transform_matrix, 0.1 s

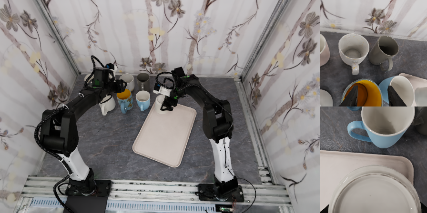R 434 -35 113, 5 55 -83, 97 -22 -8, 84. L 501 201 183, 72 -34 -60, -15 -93 34, 42. Camera -142 -36 921, 56 2 -83, 4 -100 0
right matrix: 0.226 0.973 0.054 0.434 0.807 -0.218 0.548 -0.035 0.545 -0.081 -0.835 0.113; gripper: 0.084
left matrix: 0.671 -0.153 0.725 0.501 0.152 -0.929 -0.337 0.201 0.725 0.337 -0.600 0.183; gripper: 0.042

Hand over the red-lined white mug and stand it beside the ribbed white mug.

right matrix: 0.510 0.849 0.140 0.430 0.506 -0.427 0.749 0.000 0.696 -0.311 -0.648 0.210; gripper: 0.043
left matrix: 0.464 -0.361 0.809 0.473 0.281 -0.806 -0.521 0.155 0.840 0.469 -0.273 0.254; gripper: 0.050
